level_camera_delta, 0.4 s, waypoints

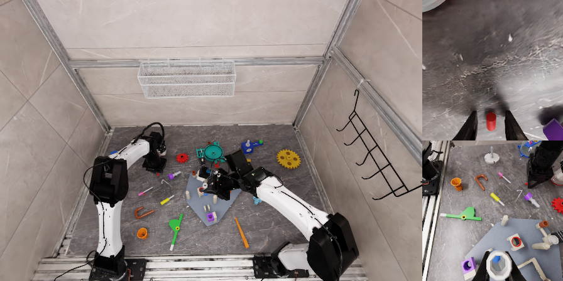R -22 708 342, -77 64 8, 10 0 99, 17. L -277 882 521, 0 100 0, 98 0 -20, 29. Camera 896, -1 77 64, 100 1 0

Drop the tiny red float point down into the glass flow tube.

R500500500500500500486 L500500500500500500471
